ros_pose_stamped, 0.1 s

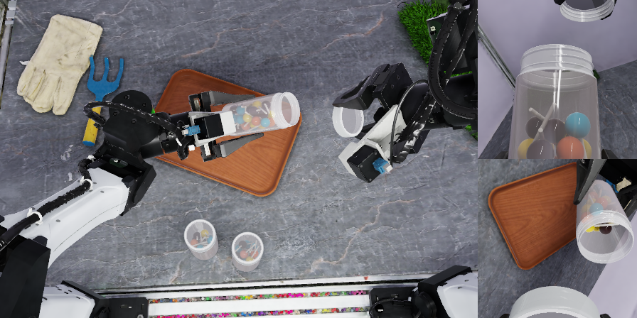R 250 -126 307, 26 59 -77, 55 56 62, 56. L 288 11 241, 21 -98 -1, -88 -18 -44, 55. Camera -17 46 864, 35 -2 -94, -4 -100 1
right_pose: {position: {x: 0.2496, y: -0.1259, z: 0.3073}, orientation: {x: 0.321, y: 0.883, z: 0.341, w: 0.024}}
right_gripper: {position: 0.0562}
left_pose: {position: {x: 0.2877, y: 0.0106, z: 0.2413}, orientation: {x: 0.438, y: -0.561, z: 0.631, w: 0.308}}
left_gripper: {position: 0.0549}

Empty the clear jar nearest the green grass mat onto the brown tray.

right_pose: {position: {x: 0.2456, y: -0.1362, z: 0.2640}, orientation: {x: 0.345, y: 0.899, z: 0.270, w: 0.014}}
right_gripper: {position: 0.0153}
left_pose: {position: {x: 0.2933, y: 0.0264, z: 0.2214}, orientation: {x: 0.470, y: -0.570, z: 0.595, w: 0.315}}
left_gripper: {position: 0.0135}
